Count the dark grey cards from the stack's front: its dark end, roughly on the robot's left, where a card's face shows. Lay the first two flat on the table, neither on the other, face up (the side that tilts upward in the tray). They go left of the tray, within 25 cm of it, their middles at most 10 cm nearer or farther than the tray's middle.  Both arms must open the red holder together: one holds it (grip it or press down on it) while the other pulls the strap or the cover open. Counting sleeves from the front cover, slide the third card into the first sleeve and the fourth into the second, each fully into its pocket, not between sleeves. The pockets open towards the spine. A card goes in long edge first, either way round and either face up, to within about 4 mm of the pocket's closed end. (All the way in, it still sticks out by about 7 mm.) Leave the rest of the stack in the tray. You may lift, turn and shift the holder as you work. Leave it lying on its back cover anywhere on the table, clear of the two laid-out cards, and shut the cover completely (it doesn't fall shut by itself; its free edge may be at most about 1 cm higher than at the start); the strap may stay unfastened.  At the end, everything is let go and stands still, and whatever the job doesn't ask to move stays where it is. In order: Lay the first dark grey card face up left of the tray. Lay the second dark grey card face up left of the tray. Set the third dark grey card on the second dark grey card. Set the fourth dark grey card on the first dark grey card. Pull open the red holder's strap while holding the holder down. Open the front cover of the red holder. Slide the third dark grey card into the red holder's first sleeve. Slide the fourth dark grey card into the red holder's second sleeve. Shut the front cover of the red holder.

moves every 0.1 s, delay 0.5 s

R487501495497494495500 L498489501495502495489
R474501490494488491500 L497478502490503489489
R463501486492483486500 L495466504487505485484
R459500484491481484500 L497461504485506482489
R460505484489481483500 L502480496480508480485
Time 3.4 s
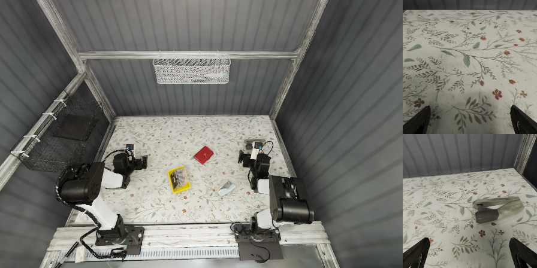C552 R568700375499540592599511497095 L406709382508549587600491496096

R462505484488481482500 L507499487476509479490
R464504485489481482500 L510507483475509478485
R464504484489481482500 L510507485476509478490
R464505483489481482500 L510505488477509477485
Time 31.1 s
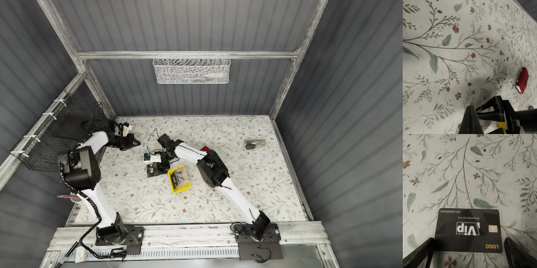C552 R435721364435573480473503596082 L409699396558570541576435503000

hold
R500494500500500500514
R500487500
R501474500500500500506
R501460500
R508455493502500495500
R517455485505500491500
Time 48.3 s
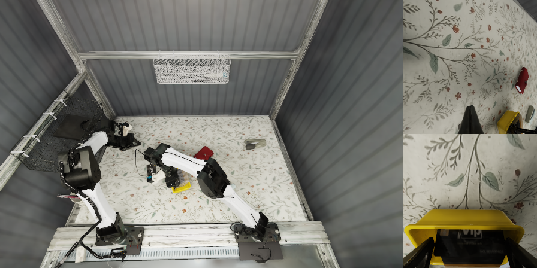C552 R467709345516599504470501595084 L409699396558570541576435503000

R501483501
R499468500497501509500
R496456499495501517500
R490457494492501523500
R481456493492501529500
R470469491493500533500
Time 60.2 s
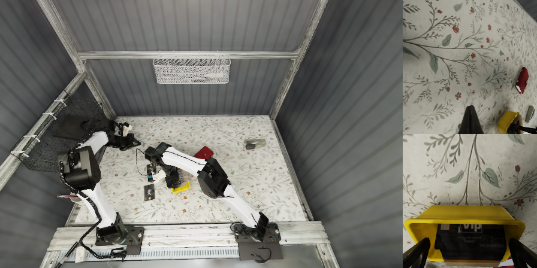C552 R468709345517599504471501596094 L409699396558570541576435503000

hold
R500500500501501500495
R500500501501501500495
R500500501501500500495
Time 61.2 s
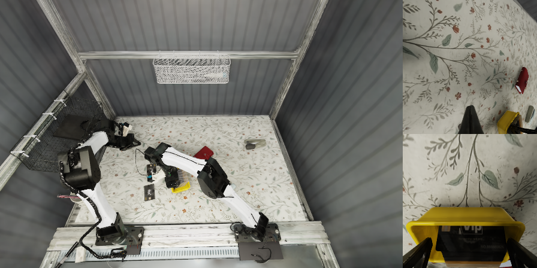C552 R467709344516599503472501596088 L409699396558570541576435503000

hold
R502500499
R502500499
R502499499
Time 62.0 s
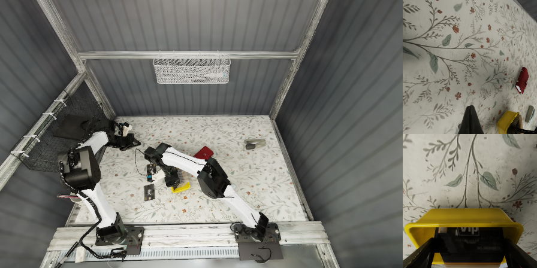C552 R467709345515599504472501596079 L409699396558570541576435503000

R502500500500500499508
R501500500500500499508
R501500500500500499505
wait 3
R499500501500500500509
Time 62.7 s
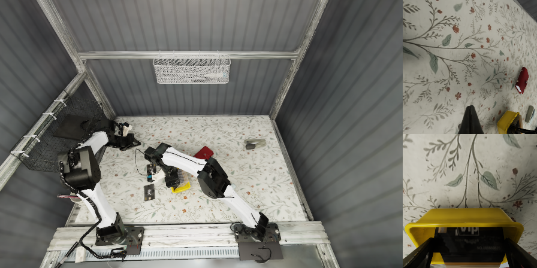C552 R467709344516599504472501596085 L409699396558570541576435503000

R499500501500500500509
R499501501500500500505
R498502502
R498503501
R499503501
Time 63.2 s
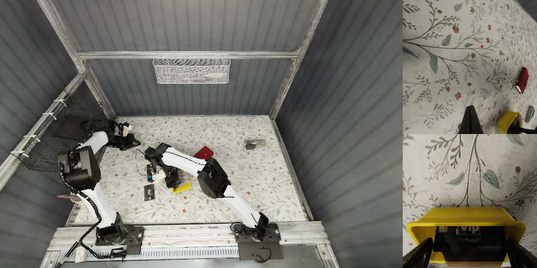C552 R468709344516599503472501596089 L409699396558570541576435503000

R500506500
R501506499500499499500
R501507499
R501507499500498499500
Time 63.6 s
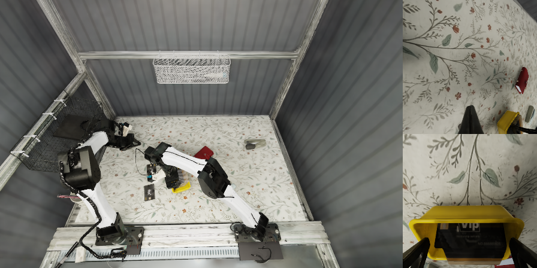C552 R467708344516599503472501596095 L409699396558570541576435503000

R500505499
R499503500
R499503500
R499503499
R500502499
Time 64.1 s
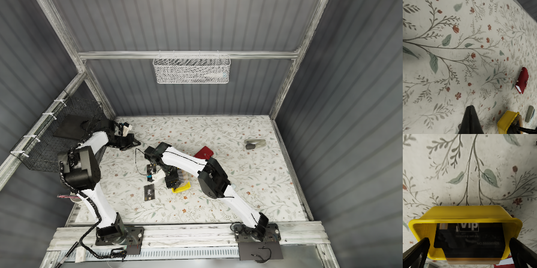C552 R468708344516599504472501596095 L409699396558570541576435503000

hold
hold
hold
hold
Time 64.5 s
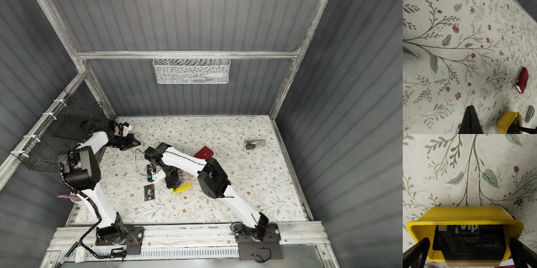C552 R468709344516599504472501596095 L409699396558570541576435503000

R500500500
hold
hold
hold
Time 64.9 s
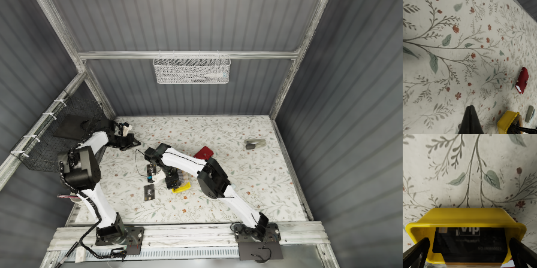C552 R467709344517599504471501596095 L409699396558570541576435503000

hold
hold
R500501500
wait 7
R500500500500500500495
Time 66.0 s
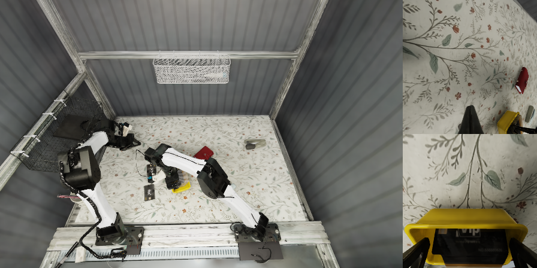C552 R467710344517599504471501596095 L409699396558570541576435503000

R500500500500500500495
R500500500500500500495
R500500500500500500495
R500500500500500500495
R500500500500500500495
R500500500500500500495
R500500500500500500495
R500500500500500500495
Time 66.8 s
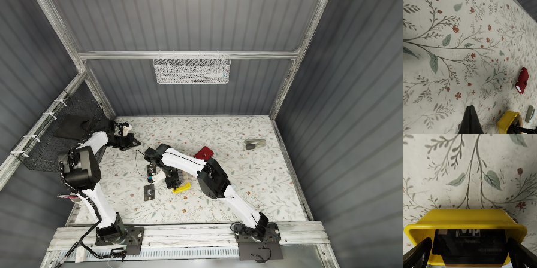C552 R467710344517599504471501596089 L409699396558570541576435503000

R500500500500500500508
hold
hold
hold
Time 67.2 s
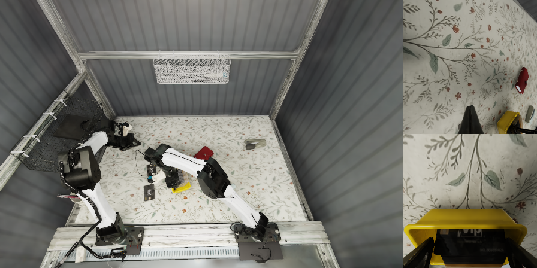C552 R467710344517599504471501596084 L409699396558570541576435503000

hold
R501492500
R503483501500500501500
R503470501498500506500
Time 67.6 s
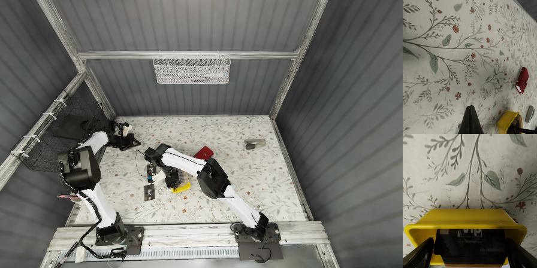C552 R467710344517599504471501596084 L409699396558570541576435503000

R502459501497501511500
R496456498495501519500
R491459497493501525500
R484470495492501529500
R475479495492501531500
R463489491492500532500
R454493488492500534500
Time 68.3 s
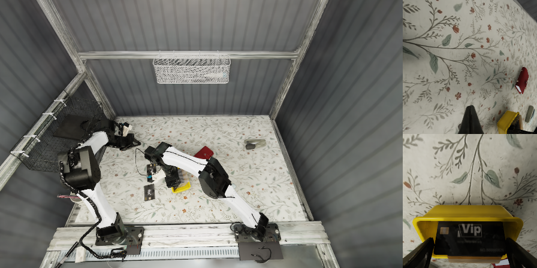C552 R468705344513599503471501596084 L409699396558570541576435503000

R447495487493501536500
R444495486493502537500
R441492488493502537500
R441488490494502536500
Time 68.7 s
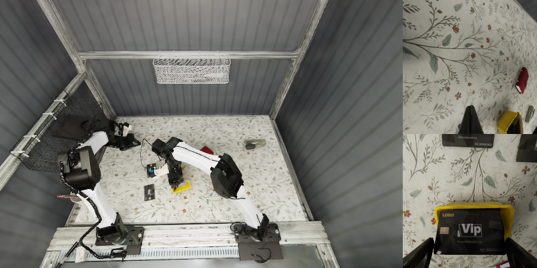C552 R468699341493600494473504596084 L409699396558570541576435503000

R448483492496501531500
R454481494497501527500
R458480497498501523500
R463482498498501520500
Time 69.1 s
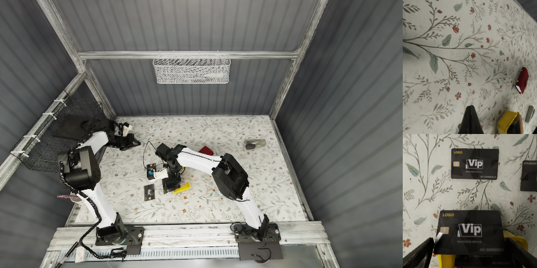C552 R460707336469594486474506596084 L409699396558570541576435503000

R468486497498501517500
R474491497497500514500
R477494497497500511500
R479496497497500510500
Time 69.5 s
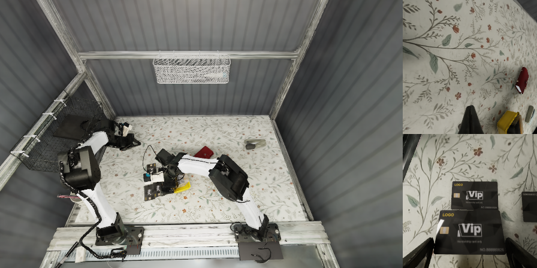C552 R450710333450585483475505597084 L409699396558570541576435503000

R480499497497499509500
R480500496497499509500
R483500497497499508500
R486498497497499508500
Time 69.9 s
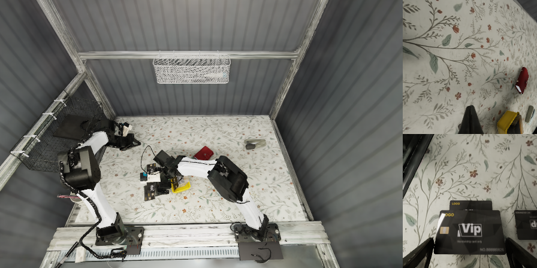C552 R443708332441579484476502597084 L409699396558570541576435503000

R488497498497499507500
R489497498498499506500
R490496498498499506500
R490497498498499505500
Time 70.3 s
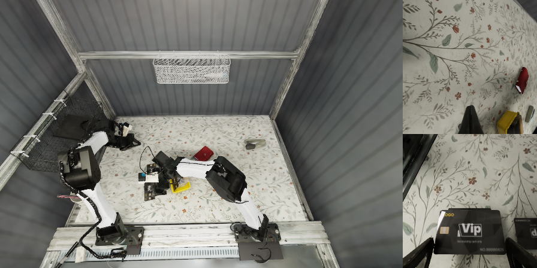C552 R440709332438577483476502597084 L409699396558570541576435503000

R492497498498499504500
R495499499498499503500
R496497500
R498496501
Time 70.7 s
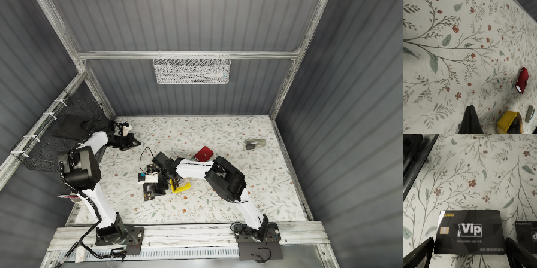C552 R439709332436575483476502597084 L409699396558570541576435503000

R499497501
R500498502
R500499502
R500499502
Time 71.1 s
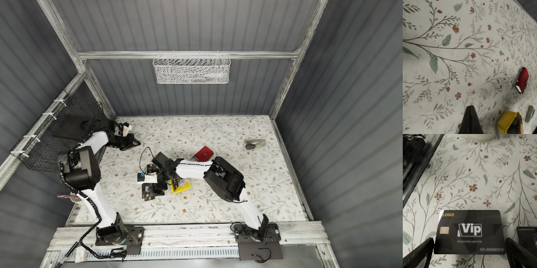C552 R437709331434573481475503597084 L409699396558570541576435503000

R500498502
R500499502
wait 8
R497509499
R494516498500500501500
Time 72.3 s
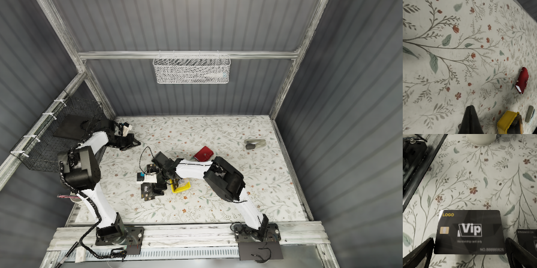C552 R437709331433572480475503597084 L409699396558570541576435503000

R493521498
R493519498499500502500
R495516497
R496514496
R497513495
R498514494
R500513494
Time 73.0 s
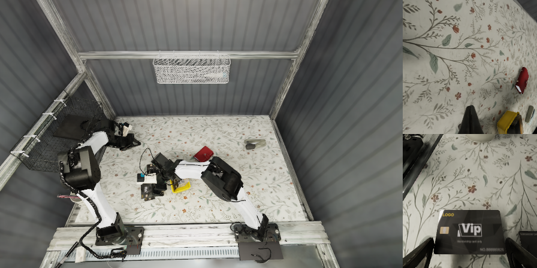C552 R436713331433572481475503597084 L409699396558570541576435503000

R501513494
R502514494
R502515494
R503514493
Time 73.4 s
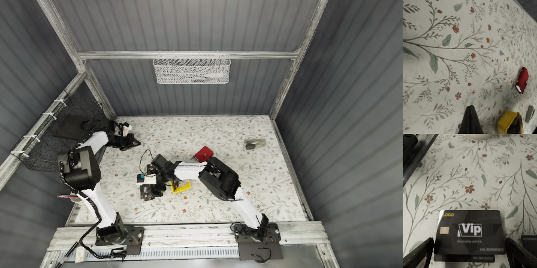C552 R434716332432570481475502597085 L409699396558570541576435503000

R503511493
R503509493
R503508494
R503508494
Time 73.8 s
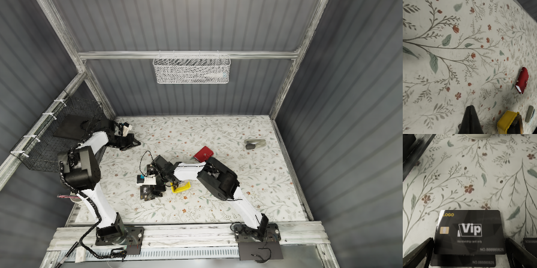C552 R433717332431570481475501597085 L409699396558570541576435503000

R503507494
R502504496
R501502498
hold
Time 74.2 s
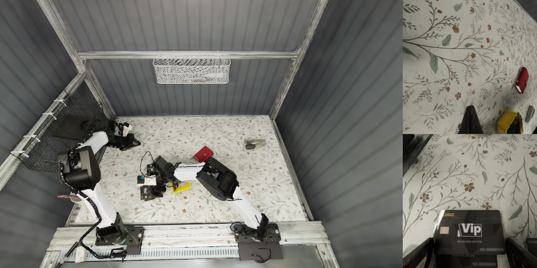C552 R433719332431570481475501597085 L409699396558570541576435503000

hold
hold
hold
R501501500499500500514
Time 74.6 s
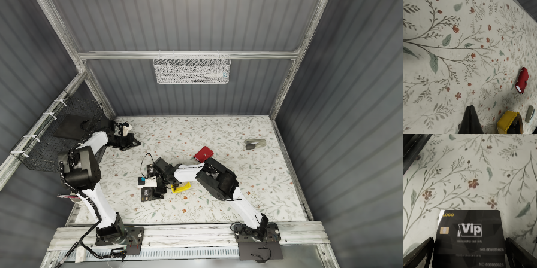C552 R434720330432570480475503597085 L409699396558570541576435503000

hold
R501501500500500500496
R500500501500500500495
hold
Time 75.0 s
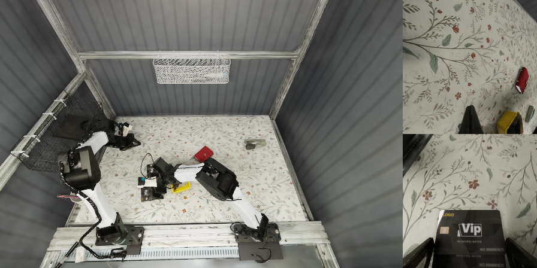C552 R434720330432570480475503597085 L409699396558570541576435503000

hold
hold
hold
hold
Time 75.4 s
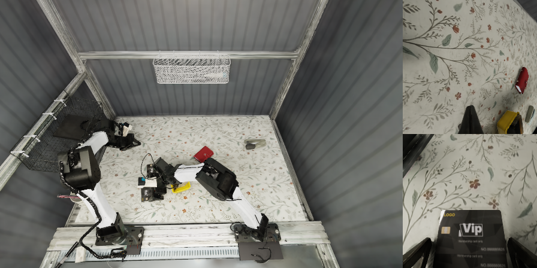C552 R434720330432570479475504597089 L409699396558570541576435503000

R500499501500500500505
R500499501500500500505
hold
hold
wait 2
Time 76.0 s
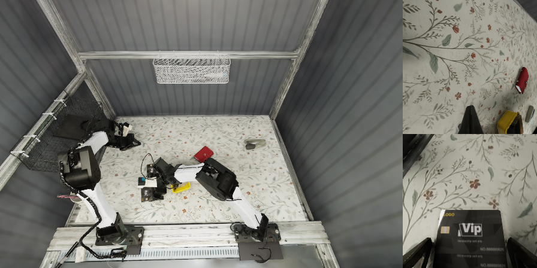C552 R434720330432570479475504597091 L409699396558570541576435503000

R499486500
R499472500
R502461501
R505452503502500500500
R516451507505500493500
R524454511507499487500
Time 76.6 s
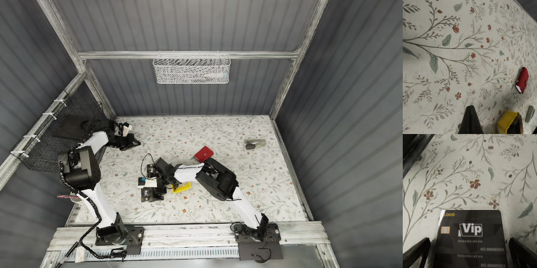C552 R434720330432570479475504597094 L409699396558570541576435503000

R534464517510499481500
R545475519510499477500
R553484518510499473500
R556485517510498472500
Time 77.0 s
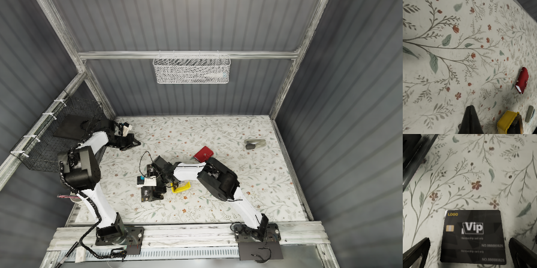C552 R435716329435572477474507596094 L409699396558570541576435503000

R556484516511498472500
R556487515511498471500
R546493510508498477500
R541500508507498476500
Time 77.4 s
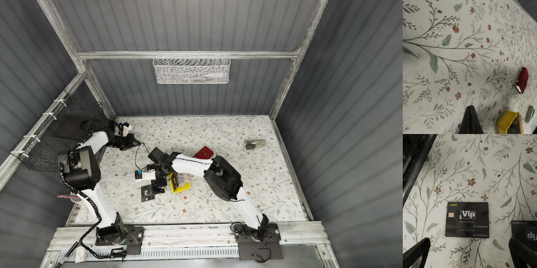C552 R440706334446582481474505596094 L409699396558570541576435503000

R539506507507498474500
R537510508508498471500
R537512506508498469500
R533509503506498475500
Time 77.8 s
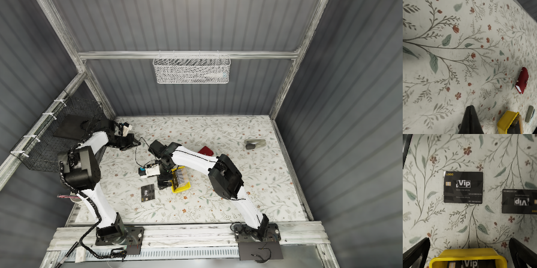C552 R451700339465593489474502596094 L409699396558570541576435503000

R531508499505497476500
R530506498505497477500
R527504501506497478500
R525504499504498481500
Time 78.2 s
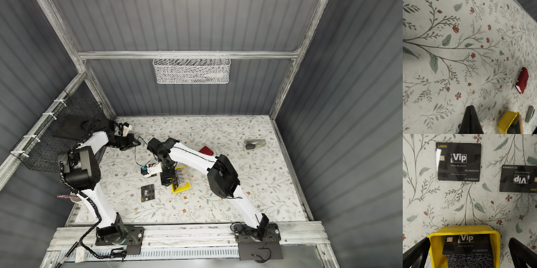C552 R458700343484599495474500597094 L409699396558570541576435503000

R523505498503498485500
R521506498502499488500
R518507499502499490500
R517508498501499491500
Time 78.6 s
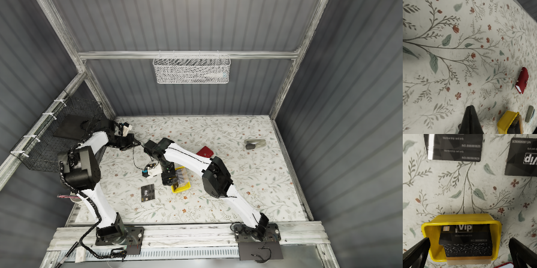C552 R461702345500600500473500596094 L409699396558570541576435503000

R515506498501499492500
R513504498501499493500
R511502499502499494500
R511502499502499494500
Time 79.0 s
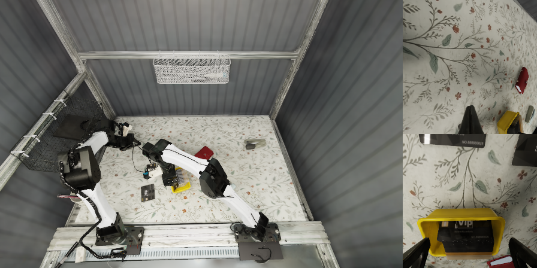C552 R464703345509600503471500596094 L409699396558570541576435503000

R511501499501499494500
R509499498501499495500
R507498498500499496500
R505498498
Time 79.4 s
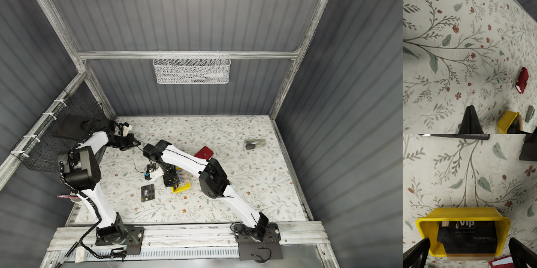C552 R465704345511599503471501596094 L409699396558570541576435503000

R503498499
R501499500
hold
hold
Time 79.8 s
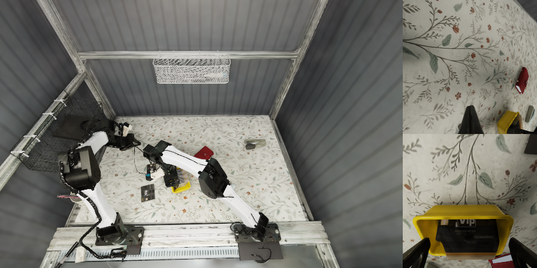C552 R466705345515599504471500596094 L409699396558570541576435503000

hold
hold
hold
hold
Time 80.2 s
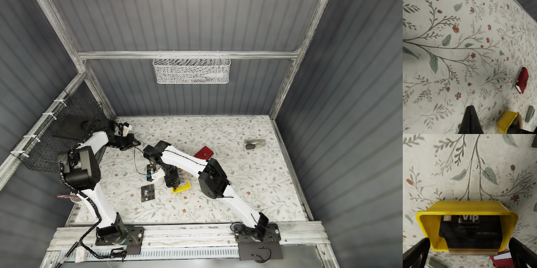C552 R468705344517599504471501596094 L409699396558570541576435503000

hold
hold
hold
hold
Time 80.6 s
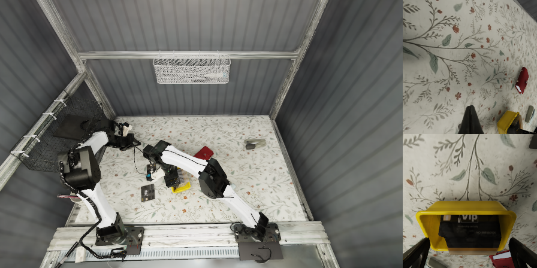C552 R467704344516599504471501596094 L409699396558570541576435503000

R500502500
R501505500
R501507499
R502509499
R501506500
R500503501501500503500
R498499502502500503500
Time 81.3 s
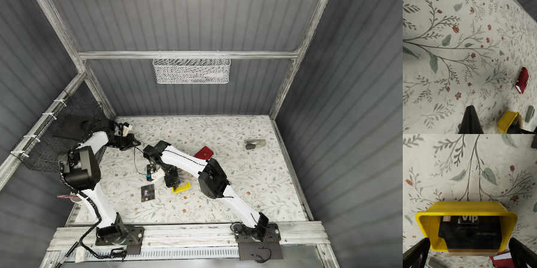C552 R467705344517599504471501596094 L409699396558570541576435503000

R500496501502500503500
R500493500502500503500
R501493500
R501491500
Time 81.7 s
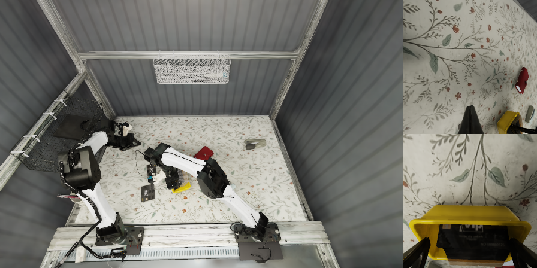C552 R468709344519598503471503596094 L409699396558570541576435503000

R501489501
R502488500
R502487500
R502487500
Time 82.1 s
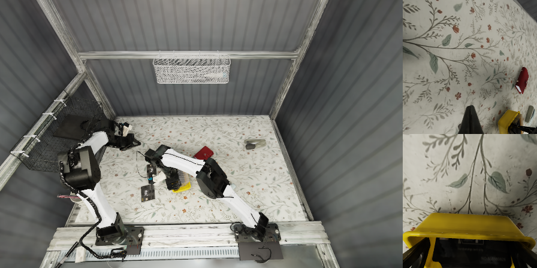C552 R468712344518598503470503595094 L409699396558570541576435503000

R502487500
R501488500
R500490501
R500495501
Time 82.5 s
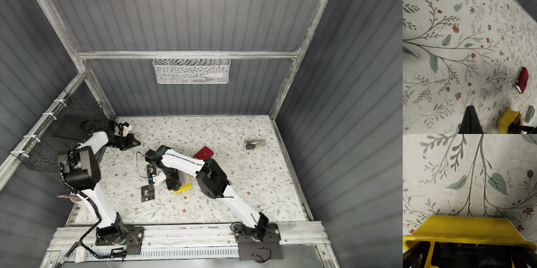C552 R468713344518598503470502595094 L409699396558570541576435503000

hold
hold
hold
R501501500499501499500
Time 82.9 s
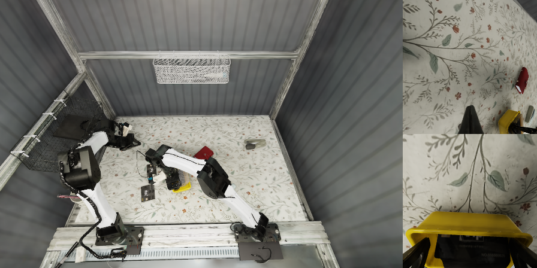C552 R468710344516599504470501595094 L409699396558570541576435503000

R501501501500502499500
R501501502500503500500
R500501503500503500500
R499501503500504500500
R499501504500505500500
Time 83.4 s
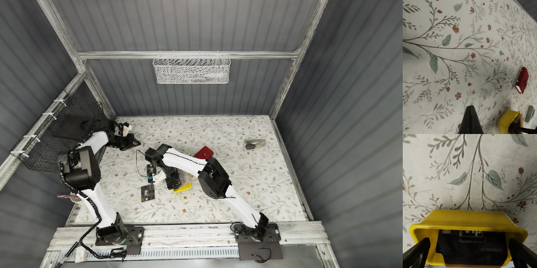C552 R468709344516599504470501595094 L409699396558570541576435503000

R499501504500504500500
R500504503500503500500
R501506503
R501506503
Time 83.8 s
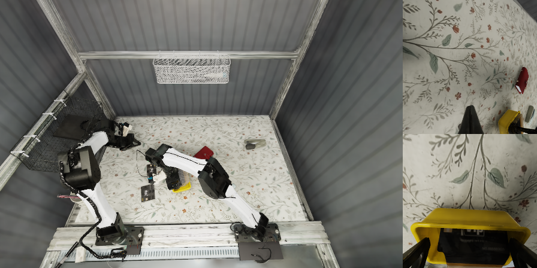C552 R468709343517599504471501596094 L409699396558570541576435503000

R501506503
R500506502
R499506500
R499506500
